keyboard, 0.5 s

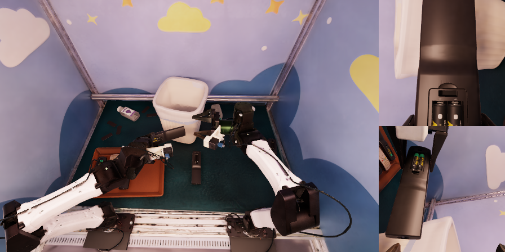R 23 554 427, -98 10 14, -6 -96 27, 78. L -158 619 402, 27 35 90, 14 91 -40, 50. Camera 895, -1 79 61, 100 1 0

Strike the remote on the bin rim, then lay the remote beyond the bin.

R> r1 L> d7 r14 w7 i2 e3 j3 x43
